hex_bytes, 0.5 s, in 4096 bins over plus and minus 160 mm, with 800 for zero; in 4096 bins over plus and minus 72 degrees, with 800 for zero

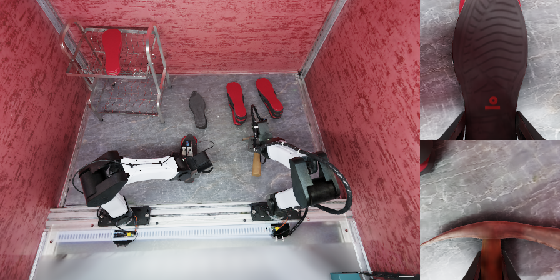R 231 934 458, 6 87 48, 99 0 -12, 22. L -86 924 341, -2 90 44, 100 2 0, 55. Camera 955, 1 89 46, 100 -1 0

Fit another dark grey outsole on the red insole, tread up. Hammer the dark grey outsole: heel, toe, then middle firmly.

800800800800800800F7F7F980D8007F87F27ED002
